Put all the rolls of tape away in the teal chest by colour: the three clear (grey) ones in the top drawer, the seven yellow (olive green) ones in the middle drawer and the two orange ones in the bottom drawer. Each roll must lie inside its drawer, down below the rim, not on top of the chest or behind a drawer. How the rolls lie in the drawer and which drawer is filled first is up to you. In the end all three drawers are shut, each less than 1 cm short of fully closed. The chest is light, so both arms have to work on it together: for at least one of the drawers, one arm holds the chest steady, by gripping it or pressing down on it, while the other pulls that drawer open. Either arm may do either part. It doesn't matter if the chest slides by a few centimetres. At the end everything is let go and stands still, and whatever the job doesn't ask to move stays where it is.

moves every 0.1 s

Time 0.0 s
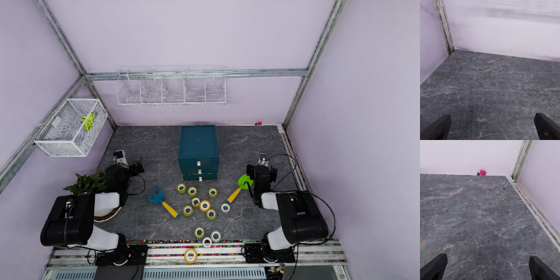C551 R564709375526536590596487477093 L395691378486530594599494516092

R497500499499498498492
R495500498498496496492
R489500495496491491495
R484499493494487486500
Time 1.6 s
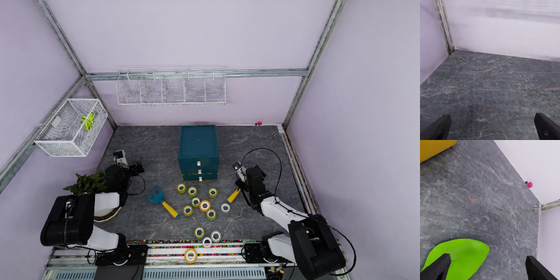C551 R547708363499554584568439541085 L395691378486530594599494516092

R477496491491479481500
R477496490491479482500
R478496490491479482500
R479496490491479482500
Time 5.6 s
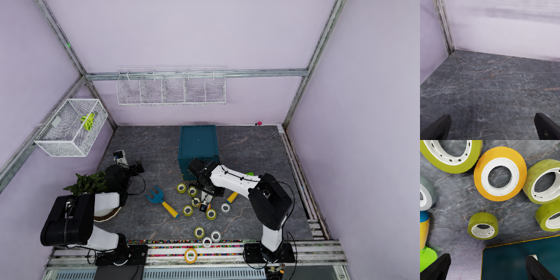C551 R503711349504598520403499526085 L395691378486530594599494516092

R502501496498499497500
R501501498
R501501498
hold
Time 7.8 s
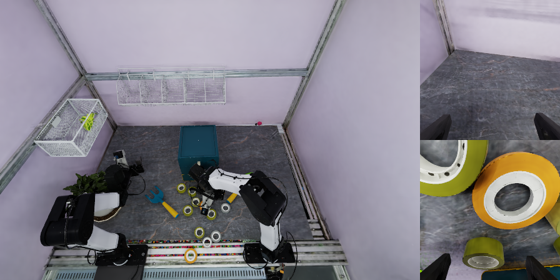C551 R503721349505598519403501524085 L395692378486530594599494516092

R504505501
R504504501
R502503501
hold
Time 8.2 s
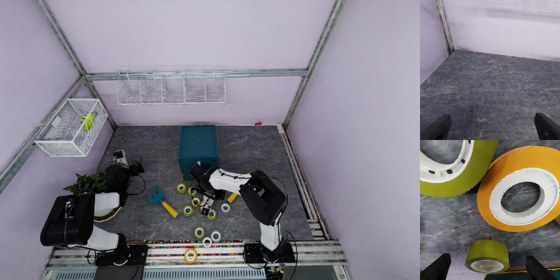C551 R504722349506598518403501525085 L395692378486530594599494516092

hold
hold
hold
hold
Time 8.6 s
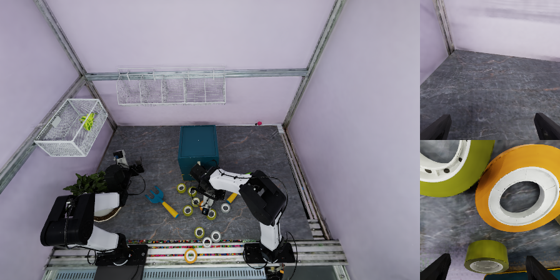C551 R504723350505598519403501525085 L395692378486530594599494516092

R500500499500500500460
R500500500500500500460
R500500500500500500460
R500499500500500500460
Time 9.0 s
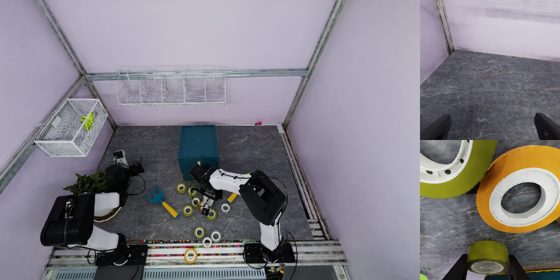C551 R504723349506598519403501525045 L395692378486530594599494516092

R500499500500500500460
R500499500500500500460
R500499500500500500460
R500492500
R500485500
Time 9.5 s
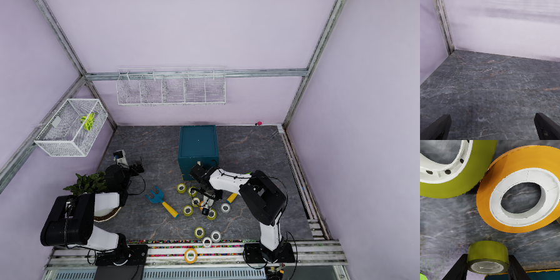C551 R504723349506598518403501525045 L395692378486530594599494516092

R501474495
R502464491
R505462479
R508465469502500502490
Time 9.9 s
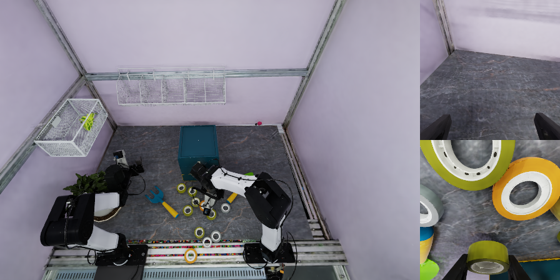C551 R506716346506598518403501524045 L395692378486530594599494516092

R509474464
R514485458
R516490458
R516490459500503500490
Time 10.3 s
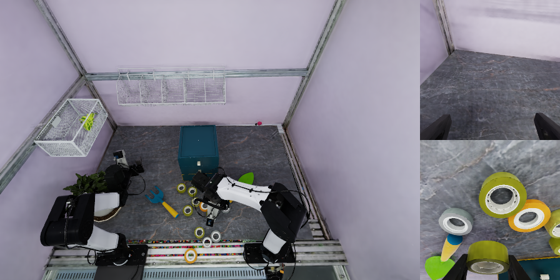C551 R509712334505598517402502521045 L395692378486530594599494516092

R515490458501503501490
R515491458502504501490
R515493460501504501490
R513501465501504500490
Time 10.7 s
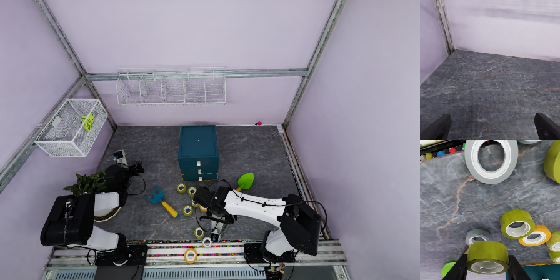C551 R513711320504598517402501520045 L395692378486530594599494516092

R511507473501505500490
R508510479501505500490
R504511489502505501490
R498509497503504503490
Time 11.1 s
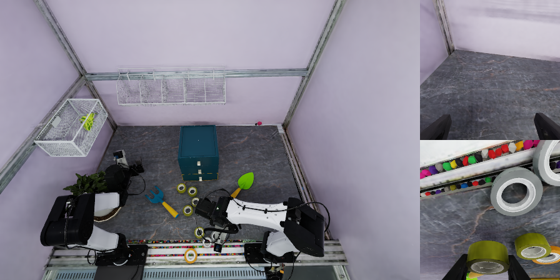C551 R517716313508598516403505522045 L395692378486530594599494516092

R496509501503503504490
R495508501503502504490
R495507501502502503490
R495507501502501502490
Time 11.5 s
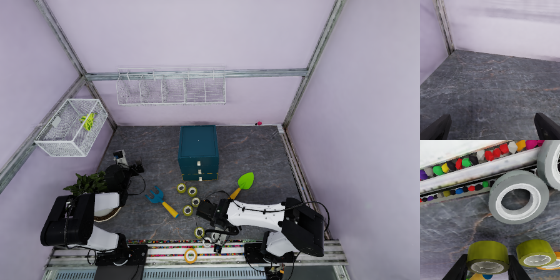C551 R517719313507598517403503523045 L395692378486530594599494516092

R496508501
R497508501
R497507501
R496503501502501502490
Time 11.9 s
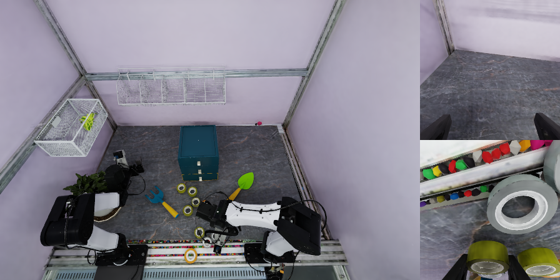C551 R517721313507598517403503523045 L395692378486530594599494516092

R497500501
R497499501
R498499500
hold
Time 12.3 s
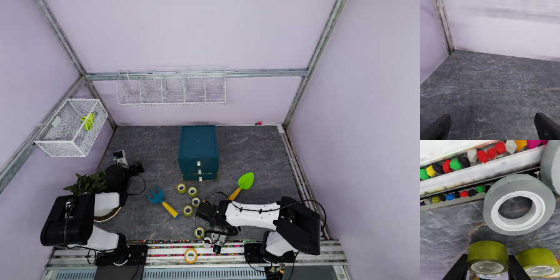C551 R516722313506598517403502523045 L395692378486530594599494516092

hold
hold
hold
hold
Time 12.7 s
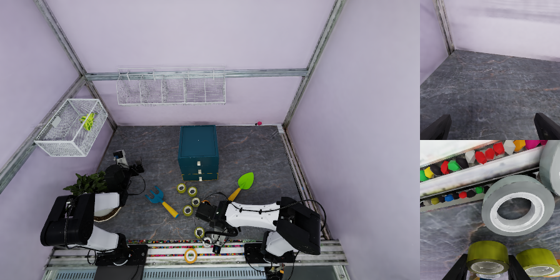C551 R516722313506598518403502524045 L395692378486530594599494516092

R499499500500500501515
R499499500500500501515
R500499500500500501514
hold
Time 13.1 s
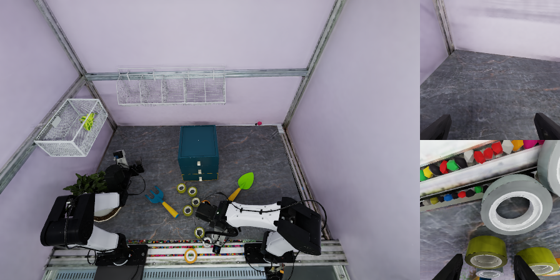C551 R516721313505598518403501524059 L395692378486530594599494516092

hold
hold
R500491500
R500483500
R496472502500503500510
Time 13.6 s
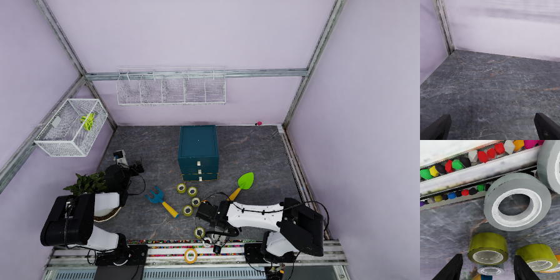C551 R516719313505598519403500524061 L395692378486530594599494516092

R491463506500506501510
R481468514500510501505
R476478520499513500500
R475488522499514499500
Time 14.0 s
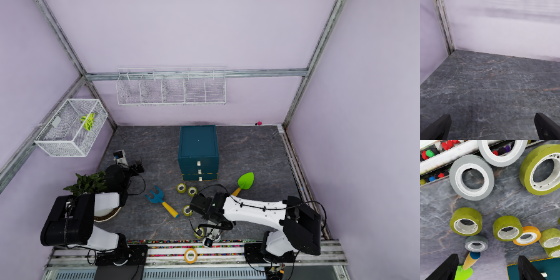C551 R509710318502598520405496532068 L395692378486530594599494516092

R473495524498515498500
R471496525499514499500
R467496527499514500500
R477497520499511500500
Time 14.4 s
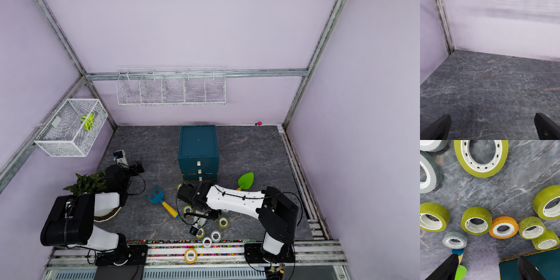C551 R498709325504598519410495544068 L395692378486530594599494516092

R478498520499511500500
R476499521499512500500
R468499526499513500500
R476500520499510500500
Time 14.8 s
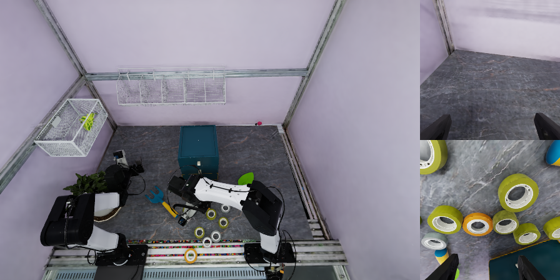C551 R489708332504598519415493553068 L395692378486530594599494516092

R478500520499511500500
R478500521498512499500
R470501526498513500500
R478503520498511499500
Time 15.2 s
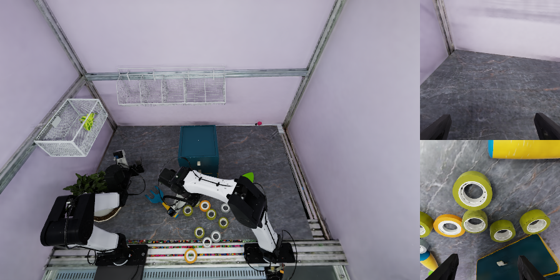C551 R479707339504598520421491561068 L395692378486530594599494516092

R481504518498511499500
R480503519497512498500
R473503525498513499500
R472507528497515500500
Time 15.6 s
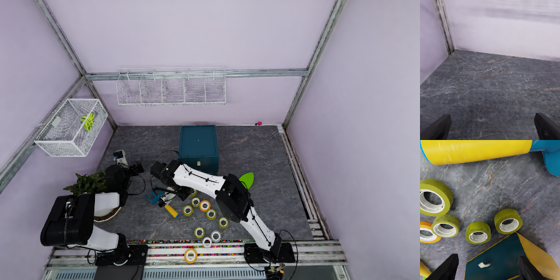C551 R469707346503598520429488569068 L395692378486530594599494516092

R475510526497516499500
R487510515496512498500
R496516510495512497500
R502520507493513496500
